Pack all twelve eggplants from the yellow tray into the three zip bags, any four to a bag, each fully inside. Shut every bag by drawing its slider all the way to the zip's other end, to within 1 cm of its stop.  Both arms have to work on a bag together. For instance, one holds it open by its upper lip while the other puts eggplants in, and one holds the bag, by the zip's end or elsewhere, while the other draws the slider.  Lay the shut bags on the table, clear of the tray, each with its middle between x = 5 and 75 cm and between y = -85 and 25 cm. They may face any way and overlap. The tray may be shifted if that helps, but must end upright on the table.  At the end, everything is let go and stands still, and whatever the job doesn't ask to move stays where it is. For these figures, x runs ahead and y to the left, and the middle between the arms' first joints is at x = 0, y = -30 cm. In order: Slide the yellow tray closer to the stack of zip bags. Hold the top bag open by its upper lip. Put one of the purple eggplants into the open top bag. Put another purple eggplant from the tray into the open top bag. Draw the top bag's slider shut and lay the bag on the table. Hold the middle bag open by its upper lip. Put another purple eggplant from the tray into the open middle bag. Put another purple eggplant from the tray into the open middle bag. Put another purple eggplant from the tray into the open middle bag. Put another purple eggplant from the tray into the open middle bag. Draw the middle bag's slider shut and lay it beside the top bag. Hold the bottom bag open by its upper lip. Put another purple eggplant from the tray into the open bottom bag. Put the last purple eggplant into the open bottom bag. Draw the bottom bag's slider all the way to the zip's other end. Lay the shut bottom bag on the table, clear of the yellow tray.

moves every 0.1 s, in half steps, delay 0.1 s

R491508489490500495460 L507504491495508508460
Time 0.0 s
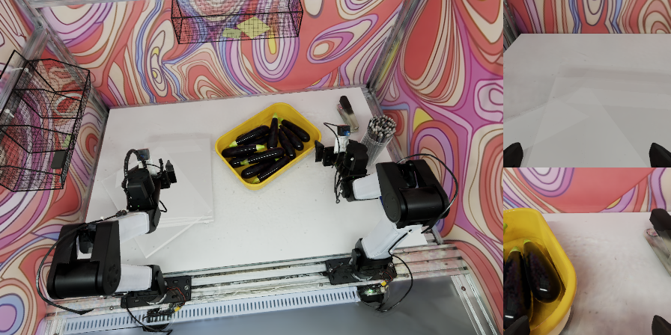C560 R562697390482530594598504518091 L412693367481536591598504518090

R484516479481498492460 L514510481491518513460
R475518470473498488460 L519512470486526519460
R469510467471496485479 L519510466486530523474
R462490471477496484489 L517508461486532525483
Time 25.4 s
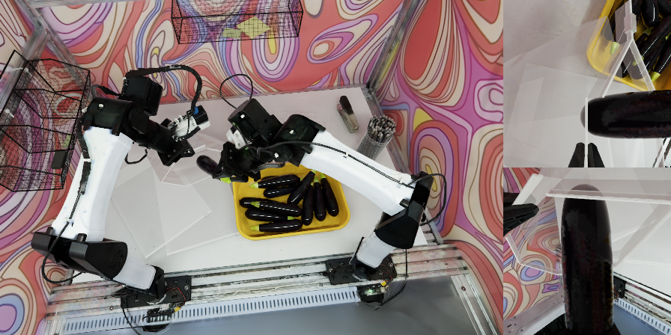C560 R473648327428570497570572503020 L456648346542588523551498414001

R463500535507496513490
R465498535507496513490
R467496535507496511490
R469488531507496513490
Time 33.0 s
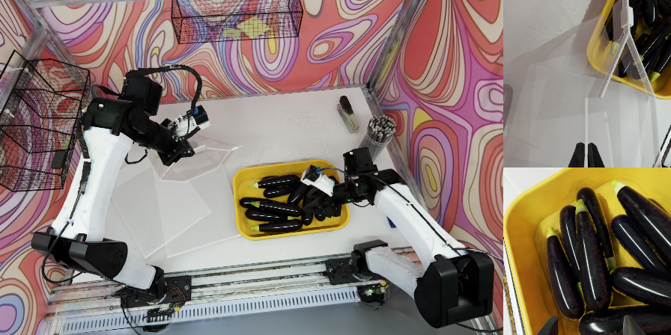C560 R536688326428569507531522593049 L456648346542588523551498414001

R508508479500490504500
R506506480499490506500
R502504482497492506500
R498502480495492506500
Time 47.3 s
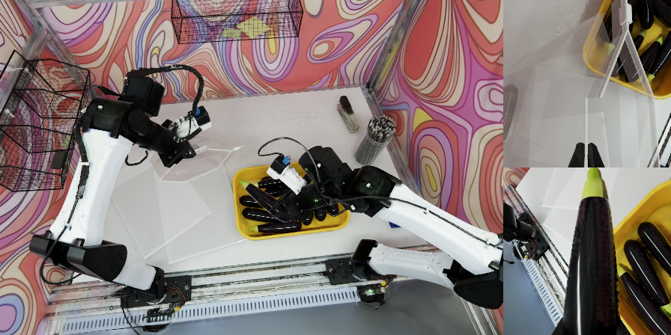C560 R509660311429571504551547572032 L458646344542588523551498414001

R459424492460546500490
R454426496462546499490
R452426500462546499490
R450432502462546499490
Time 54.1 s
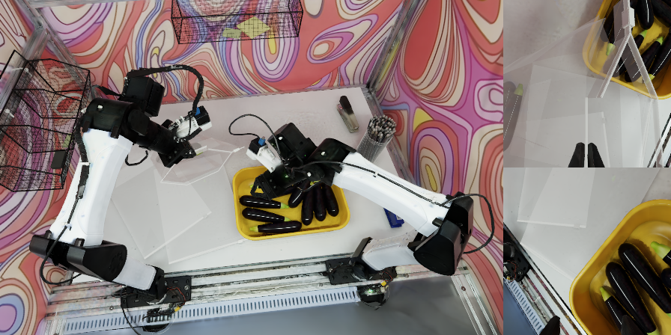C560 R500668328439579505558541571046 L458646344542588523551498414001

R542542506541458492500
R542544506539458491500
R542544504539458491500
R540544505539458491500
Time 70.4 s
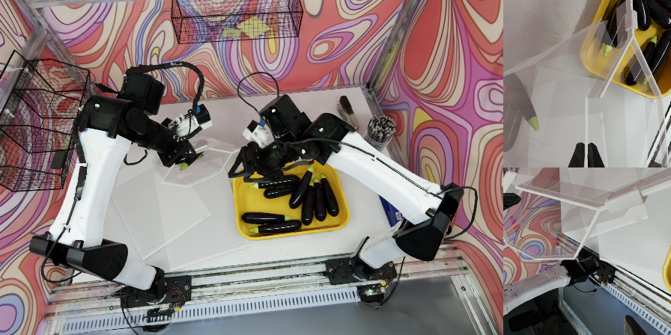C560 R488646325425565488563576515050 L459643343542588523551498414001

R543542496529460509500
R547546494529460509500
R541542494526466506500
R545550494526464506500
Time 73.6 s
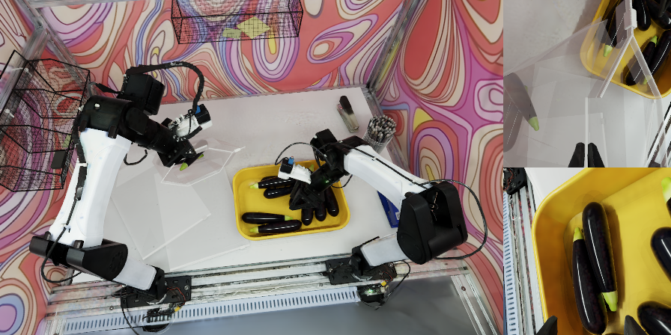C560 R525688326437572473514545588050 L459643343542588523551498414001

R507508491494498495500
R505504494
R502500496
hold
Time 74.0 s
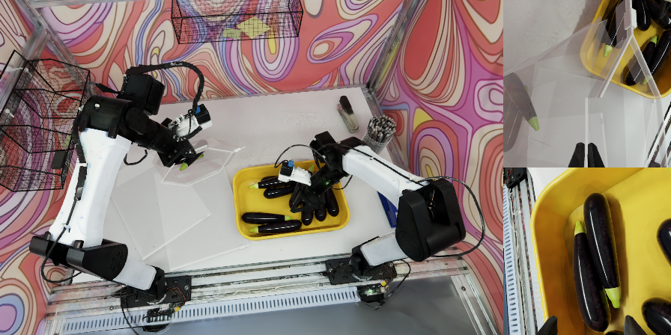C560 R525690325438573470514547587050 L459643343542588523551498414001

hold
hold
hold
hold
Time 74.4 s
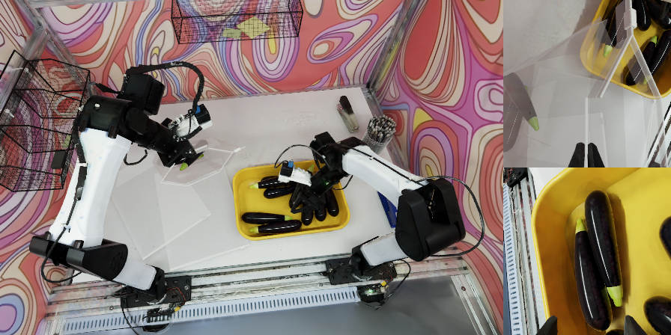C560 R526690324439573470514548587050 L459643343542588523551498414001

R508512497508490499500 L500498498
R517526491516478495500 L498496498
R528542482521470492500 L498494498
R534554475523464490500 L498492498
R526558476521468492500 L500490498
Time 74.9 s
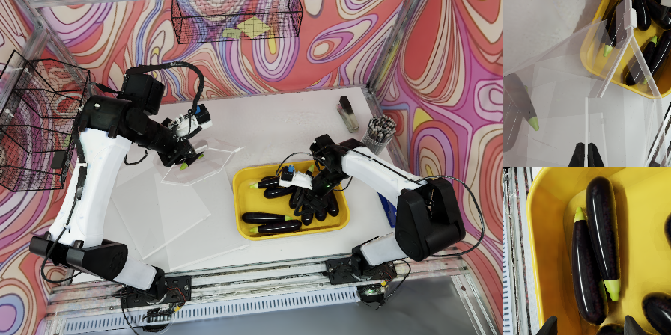C560 R528694323444576468507543590050 L459643343542588523551498414001

R516556483521472494500 L500490498
R499554488516482497500 L498492498
R487550489512488501500 L498494496
R481544490508494501500 L498494496
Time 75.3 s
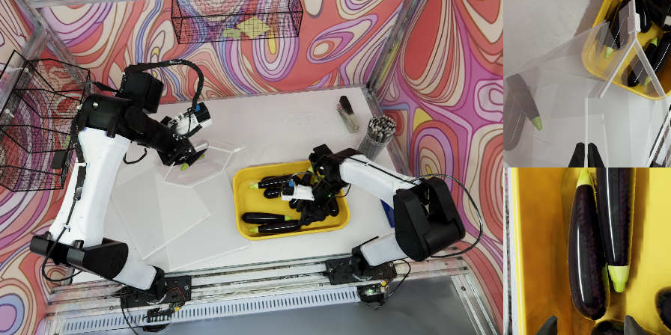C560 R531702319450580467498537593050 L459642343542588524551499414001

R480536494506498501500 L498494496
R482530496 L498494496
R486526497 L498496496
R488524495500502500500 L499496494
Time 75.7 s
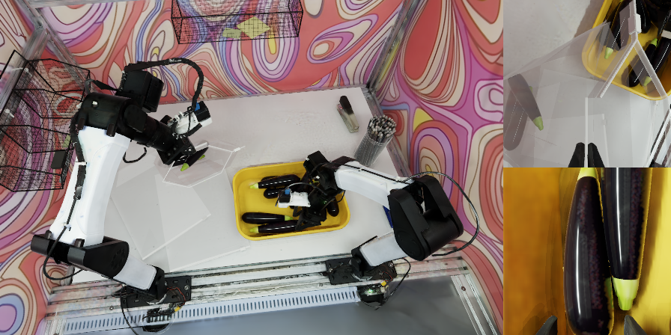C560 R529707318451581468495535594050 L459641343542588524551499414001

R491522493 L499496494
R491524489 L498496496
R491524487 L498496496
R493518487
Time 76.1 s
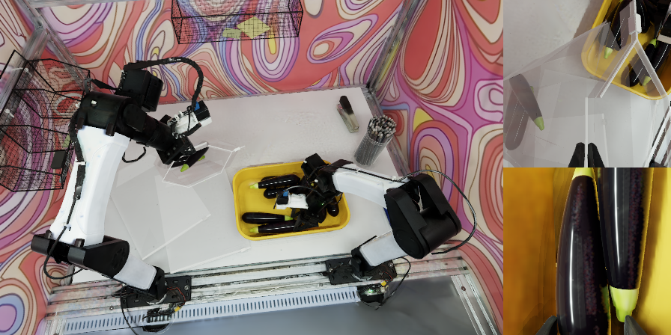C560 R528710318451581469495533594050 L459641343542588524551499414001

R497514488494502497500
R501512488492502497500
R501512486492502497500
R501510486494502497500
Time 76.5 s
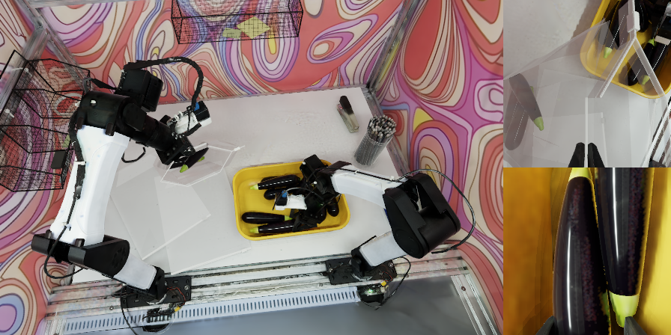C560 R527711318450581469494532594050 L459641343542588523551498414001

R501508486494502497500
R501508486494502497500
R503506486492500497500
R505506486494500497500
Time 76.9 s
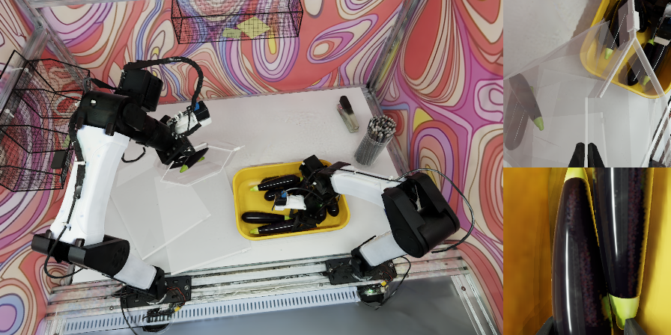C560 R527711318450581469495532594050 L459641343542588523551498414001

R505506486494500497500
R501500490492500497470
R497496492492500495470
R499496492494500495483
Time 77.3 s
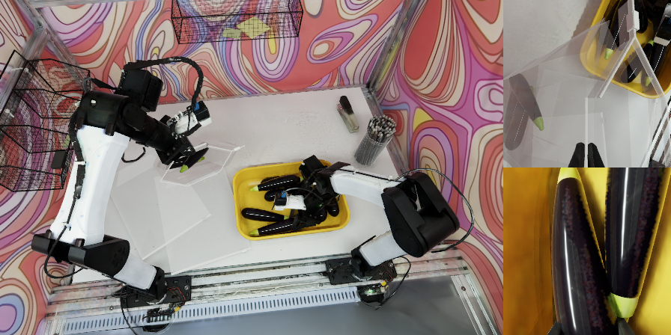C560 R527711317450581469495533594034 L459641343542588523551498414001

R498496498498500496489
R502496496498498496489
R505496494496498496489
R511474485493500493490
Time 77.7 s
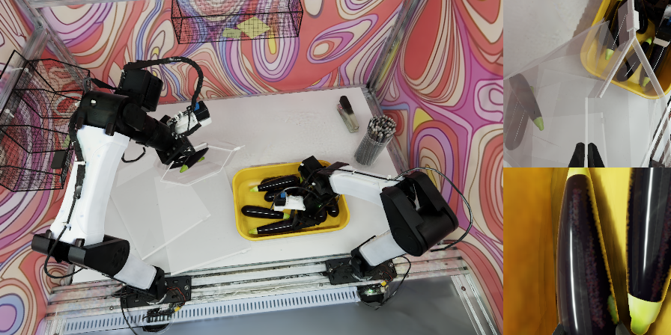C560 R526711317450580467496535593031 L459641343542588523551498414001

R516454475489502493490
R510418473483512492490
R500386480482522496490
R481364482480534498490
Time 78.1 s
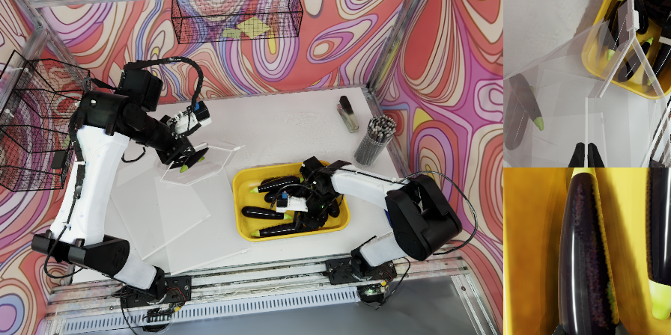C560 R529706313453580462501543590030 L459641343542588523551498414001

R470358473476542502490
R463358463472546504490
R459358460470550503490
R453356466469550505490
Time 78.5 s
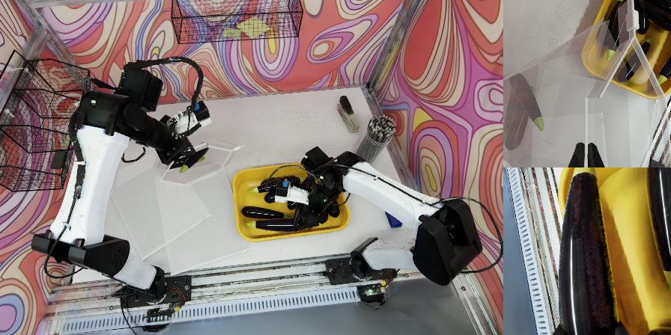C560 R525688309448578464518551584030 L459641343542588523551498414001

R450356470469550505490
R448358475469550507490
R450362478471550508490
R449364484471548510490
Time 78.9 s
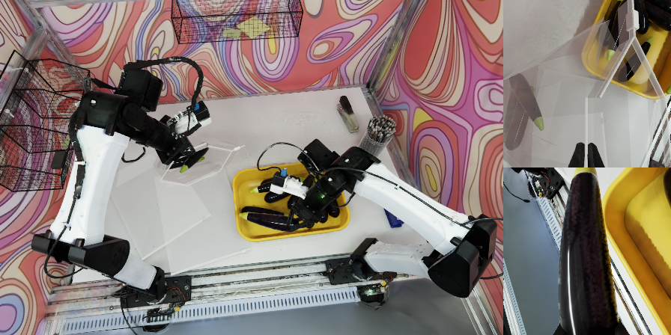C560 R518670303442573465537562569030 L459641343542588523551498414001

R449362487473548510490
R449364491473548512490
R448366495473546512490
R448372503473546510490
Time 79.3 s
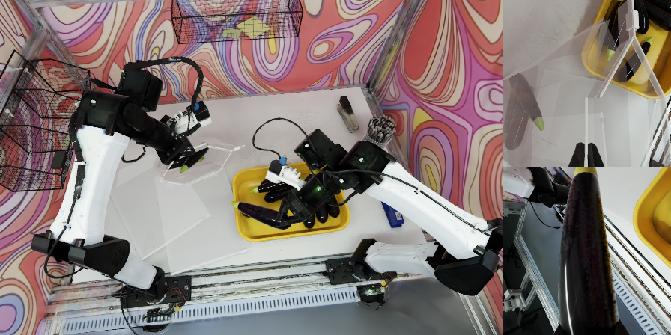C560 R511652300434568468550571550030 L459641343542588523551498414001

R445376511473544508490
R446382517475544506490
R448386522475544506490
R447388528477542506490
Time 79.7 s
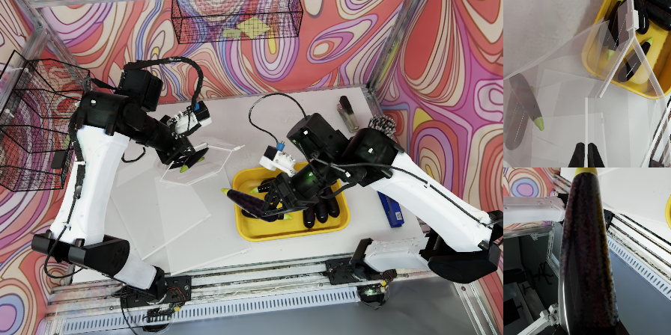C560 R502636300429564471558577527030 L459641343542588523551498414001

R447390531477542508490
R440400543481540510490
R435412551485538513490
R437450557491530515490
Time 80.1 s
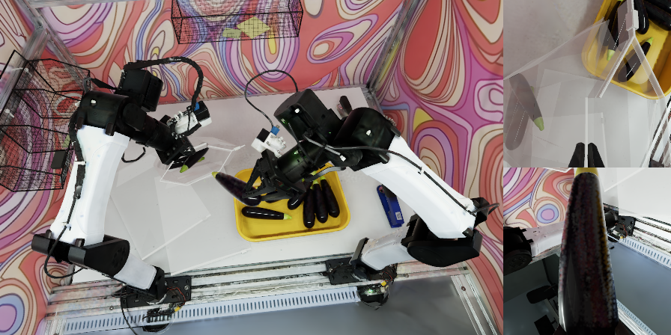C560 R493623304424561476562578504030 L459641343542588523551498414001

R438484561496524518490
R451514558504516518490
R453526558510510519490
R457524556516506521490
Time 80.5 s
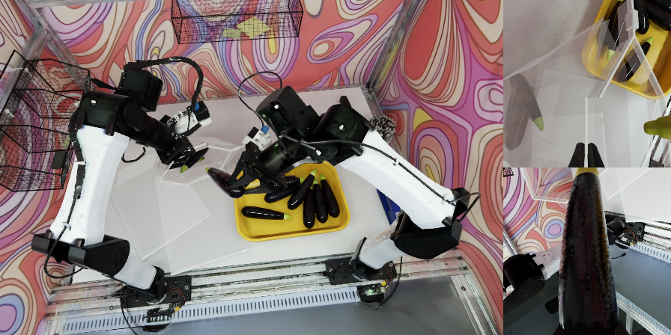C560 R485629310424561477564576490030 L459641343542588523551498414001

R453510560518504522490
R446504566518502522490
R444498567518500522490
R455492554518498522490
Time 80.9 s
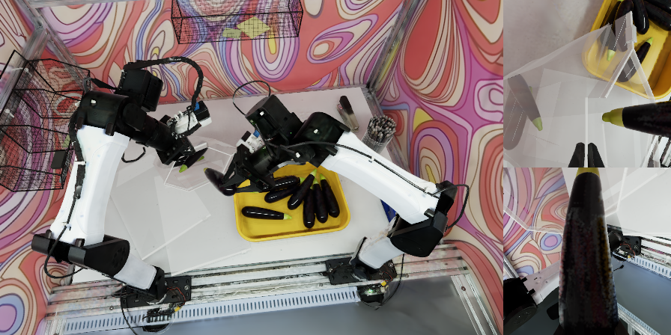C560 R480638316424562479565575487030 L459641343542588523551498414001

R460486547518498520490
R464478543518498522490
R462476545518498520490
R464474543518498520490
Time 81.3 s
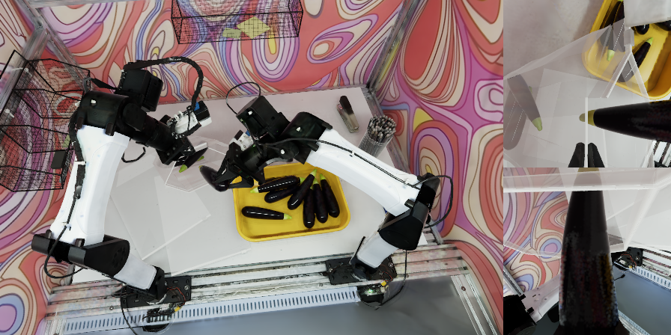C560 R475644321424562479565575486030 L459641343542588523551498414001

R468470539518498520490
R471458536518496522490
R473452536520496524490
R473452536520498522490
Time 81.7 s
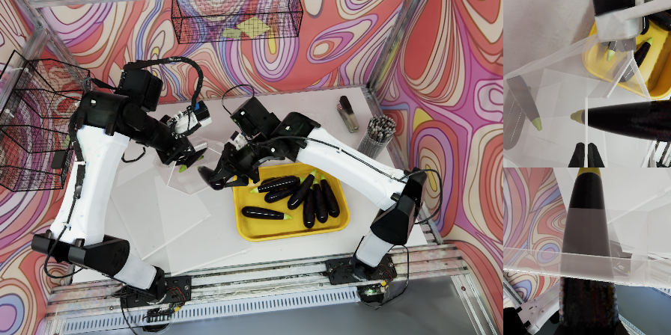C560 R473648324425562478566574485030 L459641343542588523551498414001

R475456534520498522490
R475456534520498522490
R477456530520498522490
R479454528520498522490
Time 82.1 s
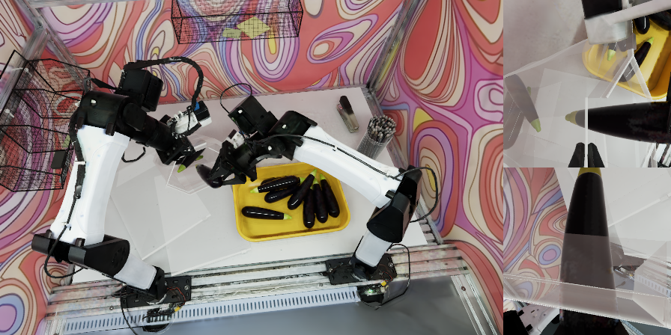C560 R471648325425562478565574485030 L458641343541588523551499414001

R482452526520498520490
R482452526518498520490
R482452526518498520490
R484454525518498520490
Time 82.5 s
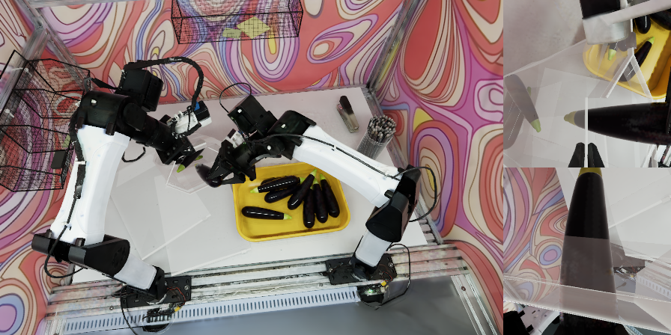C560 R471648326424562479565575486030 L458641343541588523551499414001

R486460521517498518490
R491470513513498513490
R493480505507498509490
R498488502504498504490
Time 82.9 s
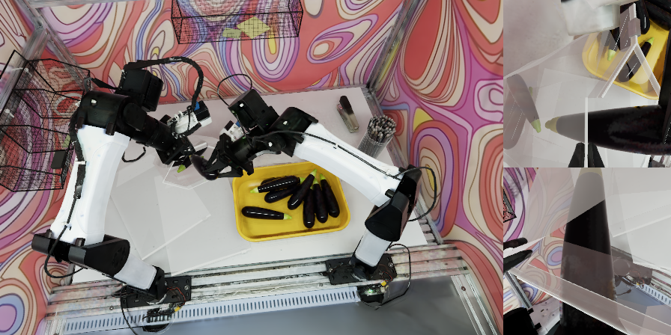C560 R469644329420558482560580491030 L459641343542588523551498414001

R500492500
R502496500
hold
R502504498
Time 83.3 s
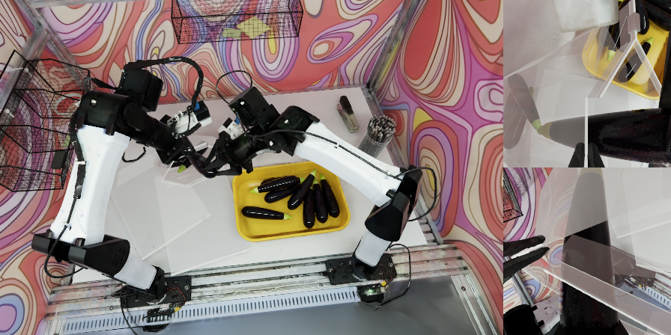C560 R468642329419556482558581493030 L459641343542588523551498414001

R502504498
R502504498
R502504498
R502504498
R502504498
R502504498
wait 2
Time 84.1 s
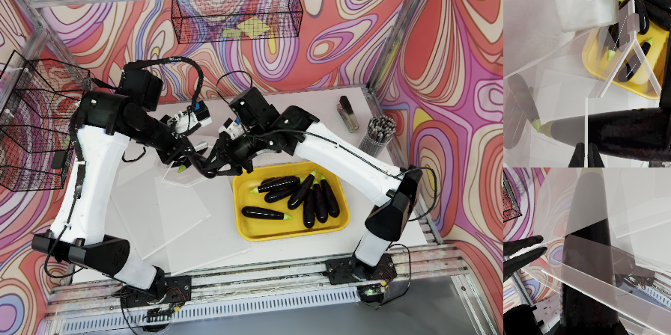C560 R469642329419557482558581493029 L459641343542588523551498414001

hold
hold
R500502500500500500516
R500502500500502500516
R500502500500500500511
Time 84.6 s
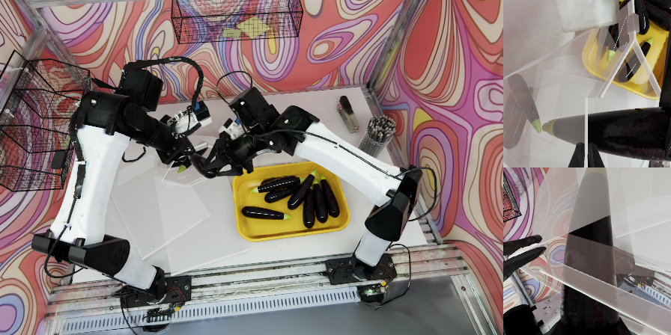C560 R469642329420557482558581493038 L459641343542588523551498414001

hold
hold
hold
R515492493
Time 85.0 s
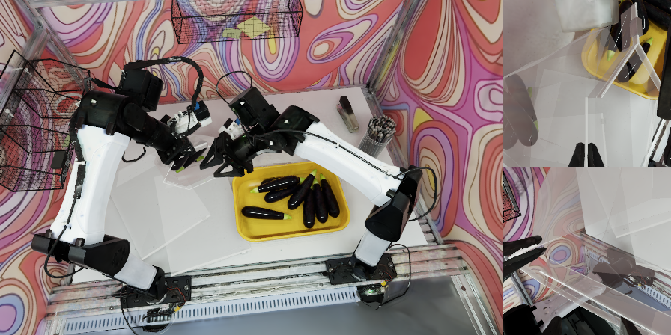C560 R469642329420557482558581493044 L459641343542588523551498414001

R529484487502498500500
R542472484508494503500
R552456478514490505500
R550448482523486512500
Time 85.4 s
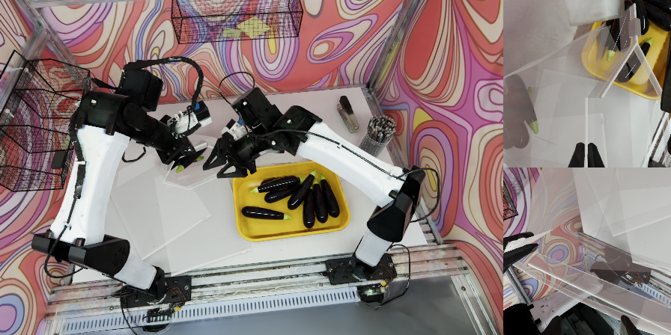C560 R471642328420557482559580494044 L459641343542588523551498414001

R544452484529482515500
R535462491535480517500
R527472494539478517500
R524476500543476518500
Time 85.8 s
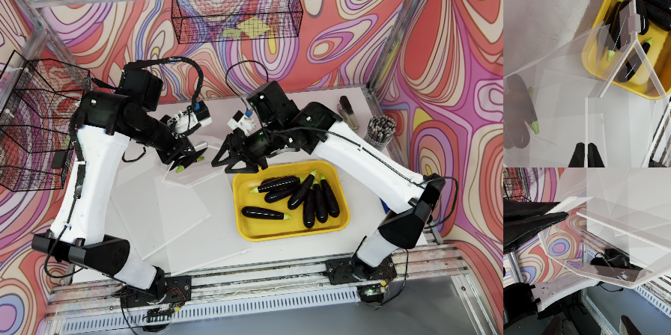C560 R477636327418554483554584508044 L459641343542588523551498414001

R522472504546472522500
R524466506550472524500
R524464506552470527500
R524464504554470527500
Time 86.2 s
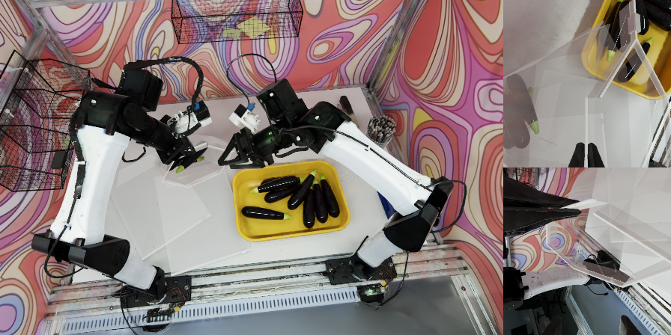C560 R481635329416551484546584529044 L459641343542588523551498414001

R522464504554468529500
R524466506554470529500
R522466506554470527500
R523468508554470527500
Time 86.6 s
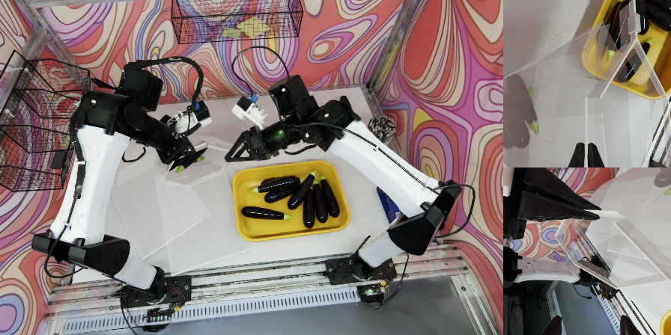C560 R484633332412546484532579552044 L459641343542588523551498414001

R522468506554468527500
R524472506554468527500
R524474506554468527500
R524478506554468527500
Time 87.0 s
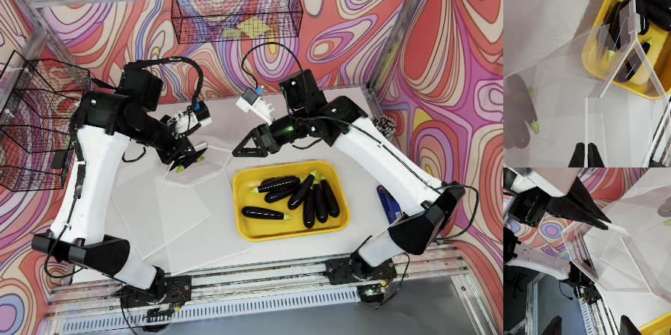C560 R488631335410540483516567572044 L459641343542588523551498414001

R521482508554470527500
R519488510552470527500
R519494512550470526500
R517498514550470526500
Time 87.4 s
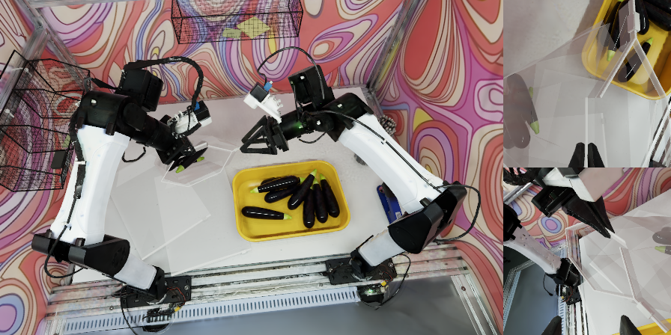C560 R491629338408534481500548587044 L459641343542588523551498414001

R515506515548470524500
R511518517548470522500
R509522517546470522500
R509524515544470520500
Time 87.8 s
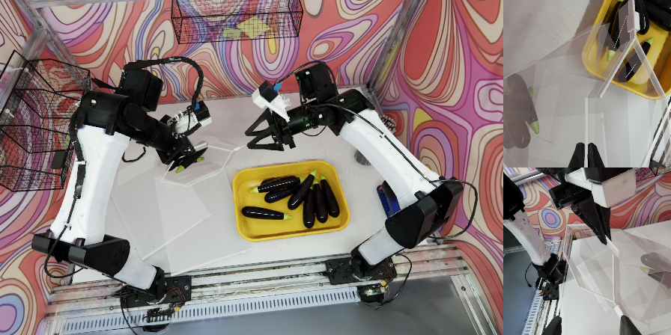C560 R494630342407529478484524596044 L459641343542588523551498414001

R509526511544470520500
R509524509544472522500
R507518507544472524500
R507516507544472524500
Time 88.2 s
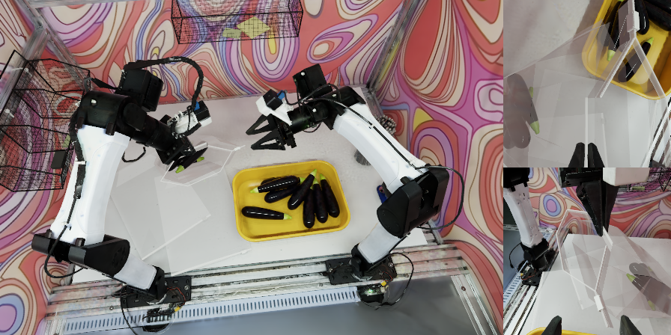C560 R495636346408527472472501596044 L459641343542588523551498414001

R505520507544472522500
R503520506538474521500
R504518502532478519500
R504512500525482516500
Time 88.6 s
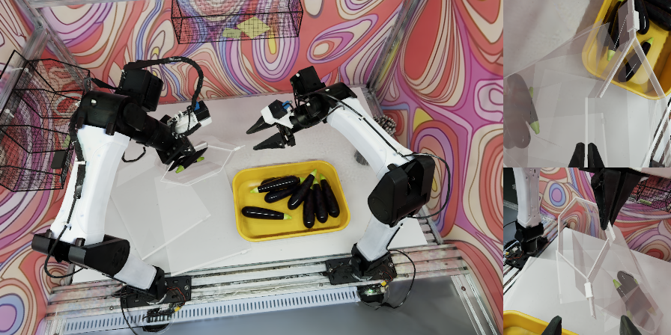C560 R496641349409526467461477589044 L459641343542588523551498414001

R502508500519484514500
R502504500515488511500
R502506502511488511500
R502506500507490509500
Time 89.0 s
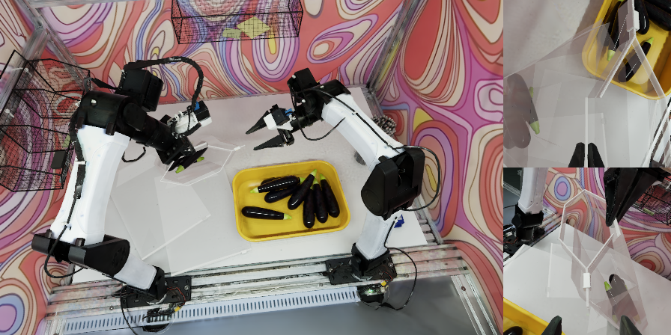C560 R495644351410525465457462582044 L459641343542588523551498414001

R502504502503492508500
R502500498497494506500
R503494494496496504500
R503492494492498503500
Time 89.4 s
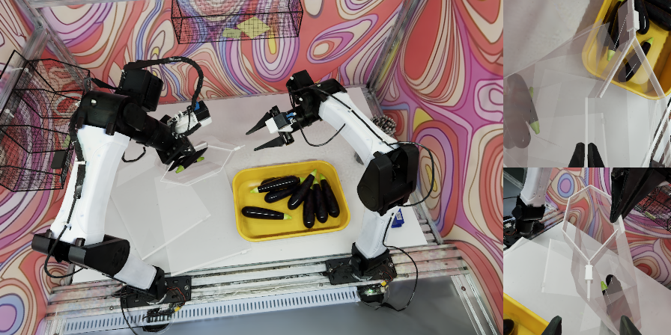C560 R495645352411525463455456578044 L459641343542588523551498414001

R501492494490498503500
R501492494490498501500
R500494496490498501500
R502498496492500499500
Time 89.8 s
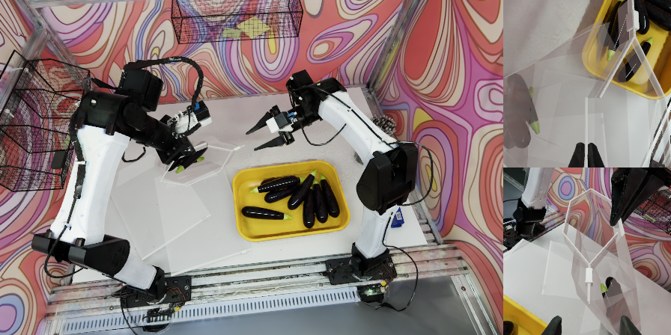C560 R495645352411524462455456578044 L459641343542588523551498414001

R502500496
hold
hold
hold
